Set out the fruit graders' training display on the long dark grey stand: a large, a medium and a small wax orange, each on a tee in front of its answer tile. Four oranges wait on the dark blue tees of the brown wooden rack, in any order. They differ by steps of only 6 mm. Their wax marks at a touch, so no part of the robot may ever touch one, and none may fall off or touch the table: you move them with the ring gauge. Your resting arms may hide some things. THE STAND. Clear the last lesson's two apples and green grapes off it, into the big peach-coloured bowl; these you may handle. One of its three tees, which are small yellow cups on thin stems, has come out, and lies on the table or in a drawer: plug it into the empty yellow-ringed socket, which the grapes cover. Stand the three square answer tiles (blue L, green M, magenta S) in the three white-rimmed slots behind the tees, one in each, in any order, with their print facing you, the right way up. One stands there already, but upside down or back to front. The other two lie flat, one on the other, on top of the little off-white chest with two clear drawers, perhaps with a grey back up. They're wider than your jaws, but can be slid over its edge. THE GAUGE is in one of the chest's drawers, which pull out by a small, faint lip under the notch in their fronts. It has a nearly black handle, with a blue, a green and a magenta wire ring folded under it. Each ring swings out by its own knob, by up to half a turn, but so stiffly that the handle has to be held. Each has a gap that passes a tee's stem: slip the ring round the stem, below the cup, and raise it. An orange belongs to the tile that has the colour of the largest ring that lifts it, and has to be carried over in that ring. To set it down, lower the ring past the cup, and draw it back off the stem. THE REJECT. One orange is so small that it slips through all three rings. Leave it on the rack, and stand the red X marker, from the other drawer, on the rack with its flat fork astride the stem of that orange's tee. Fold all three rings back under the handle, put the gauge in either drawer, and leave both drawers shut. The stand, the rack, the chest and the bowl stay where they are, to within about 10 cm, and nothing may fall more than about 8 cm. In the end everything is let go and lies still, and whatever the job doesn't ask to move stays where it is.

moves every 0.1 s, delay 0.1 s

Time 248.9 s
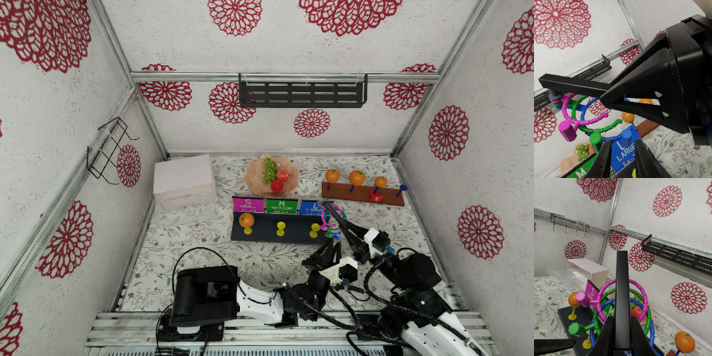C551 R553643330430484569571472565014 L549653322547483586580549466021

L501504501
L500501501
hold
hold
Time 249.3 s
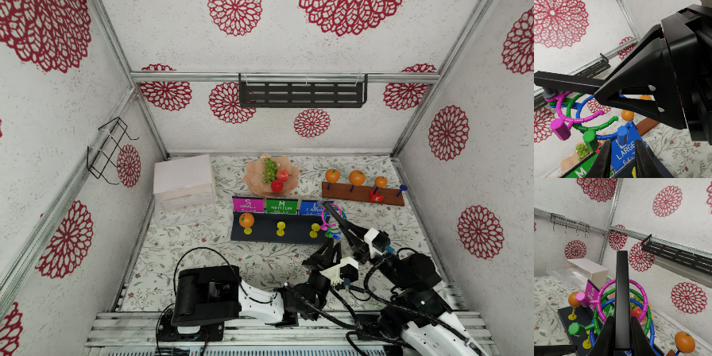C551 R553643330430484569571472565014 L549654322548484586579550466021

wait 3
L501499501
L501499502
L503498504
L503498506
L503499505
L503499505
L504499505
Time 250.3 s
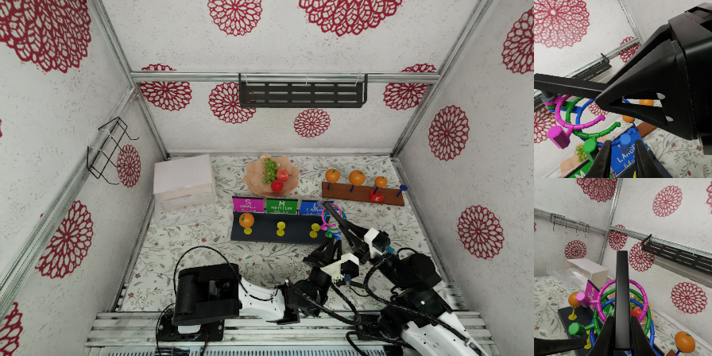C551 R553643330430484569571472565014 L550654324547483587580550466021

L504499504
L503499504501500501500
L502500503
L502500502
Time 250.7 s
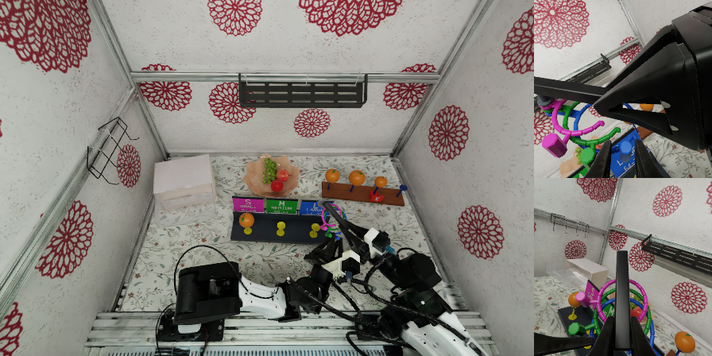C551 R553643330430484569571472565014 L551653326547483587580550466021

hold
hold
hold
hold
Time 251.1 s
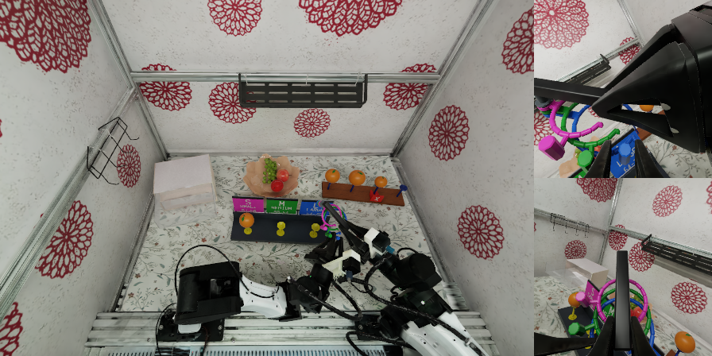C551 R553643330430484569571472565014 L551653326547483586580550466021

hold
L500500500501500500479
L500501500500500500479
L499500500500500500490
L499500500500500499491
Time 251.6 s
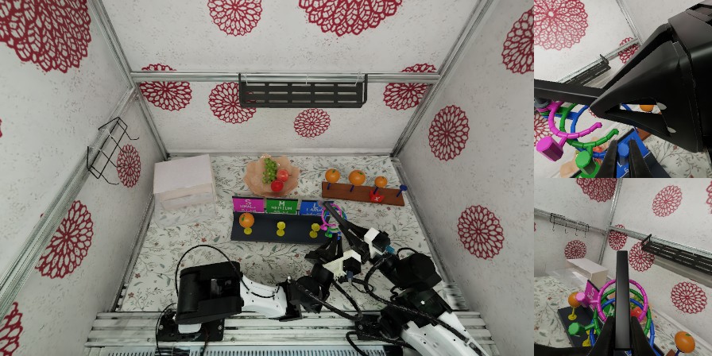C551 R553643330430484570571472565014 L551653326548483586579551466010

L499500500500500499491
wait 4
R498503498500498498490 L499504497498504501491
R496506496500496496490 L499509493497507504491
R494510493501494492490 L493517485495515508491
R492511490503490490490 L488521478495521512491
R490514486505487487490 L480529470494529518491
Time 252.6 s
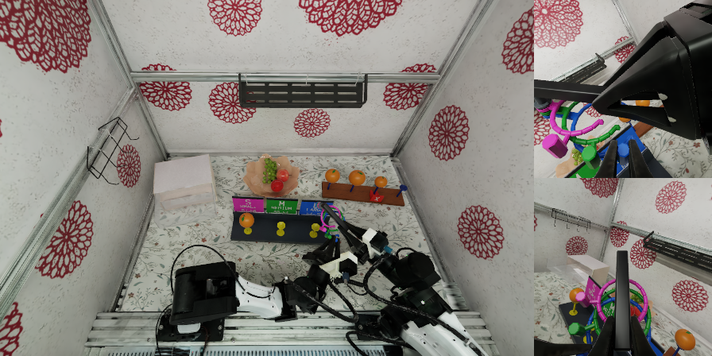C551 R552645330428487569569470566014 L549656324553486584576552460010

R489517484507485484490 L476536464493535522491
R487521483508483482490 L467544460493541526491
R487524484510481481490 L460552458494544530491
R486527485511480480490 L455556458495546532491
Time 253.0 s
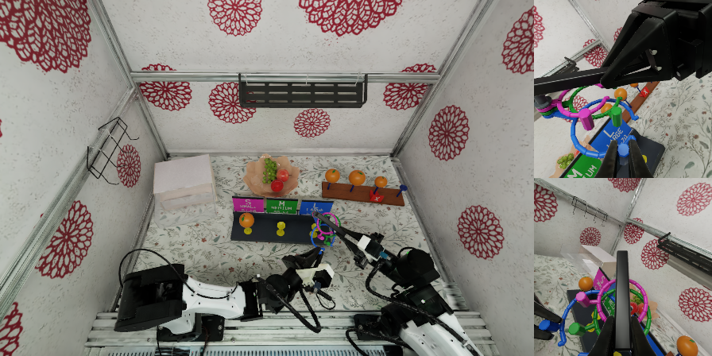C551 R551649328421493562558459570014 L540661318573498569556559442010

R485528485513479480490 L452559458495546533491
R485528485514480481490 L450557461497544534491
R486529486516479481490 L447555462499543534491
R486529486518478482490 L446552467500539536491
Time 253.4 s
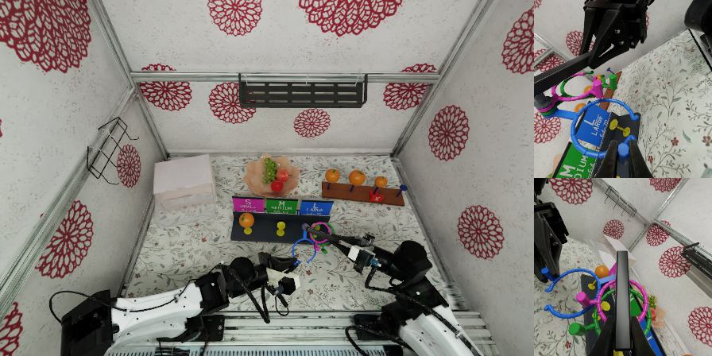C551 R547656325412504548537443573014 L523670313590519539517568428010

R486530486519478482490 L445550471500536538491
R486528487520478485490 L447539476500531540491
R486527488521478486490 L447531480501527541491
R486527490521477487490 L451524482500522543491
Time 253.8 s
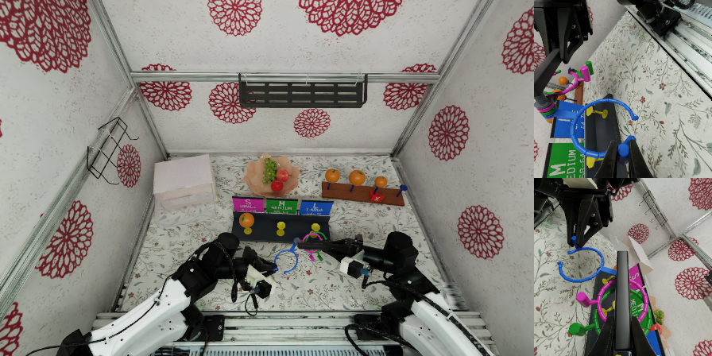C551 R543666323405515529509426567014 L507679311586550512469568434010

R485527491522477487490 L453518485500518544491
R485525491521479489490 L461511486500514542491
R486524490520480491490 L467505486500511538491
R488520490516483493490 L476502486499508531491
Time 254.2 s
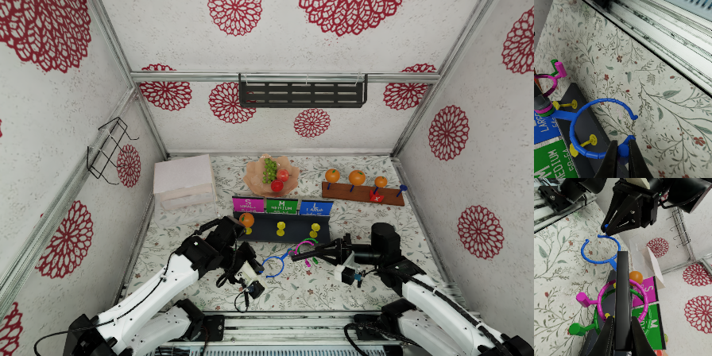C551 R539673322403522514489418557014 L498682311565576501438554443010

R490515492514486495490 L483498488499505525491
R493509494510490496490 L490495490499503516491
R495506495507493497490 L495495492499502510491
R497503496504495498490 L497495492499501505491
